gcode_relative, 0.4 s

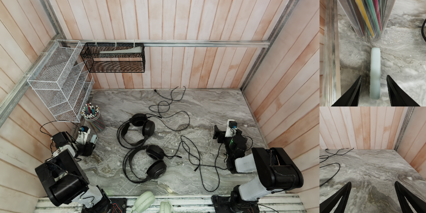R 364 -318 98, 97 -7 -21, -6 -100 3, 94. L 295 440 32, 58 -13 -80, -19 -98 2, 53. Camera -108 55 889, 62 -1 -79, -1 -100 0

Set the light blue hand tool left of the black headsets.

T2 G91 G1 X5.9 Y-1.8 Z-8.1 A0.0 B0.0 C0.0 S52.4
